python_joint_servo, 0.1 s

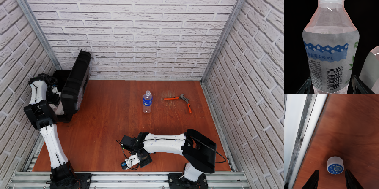R joints 69 93 55 -53 1 -50, 98 -67 33, -2 -3 -100, 88 46 -3, 45. L joints 27 150 145 -80 -12 25, 453 558 54, -2 22 -98, 2 -98 -22, 70. Camera -131 -51 893, 63 -1 -78, 0 -100 2
right.servo_j([1.199, 1.629, 0.953, -0.931, 0.017, -0.871])
right.gripper.move(0.045)
left.servo_j([0.463, 2.610, 2.525, -1.396, -0.209, 0.445])
left.gripper.move(0.070)

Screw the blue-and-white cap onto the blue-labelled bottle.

right.servo_j([1.204, 1.659, 0.922, -0.839, 0.023, -0.859])
right.gripper.move(0.046)
left.servo_j([0.459, 2.480, 2.409, -1.359, -0.182, 0.453])
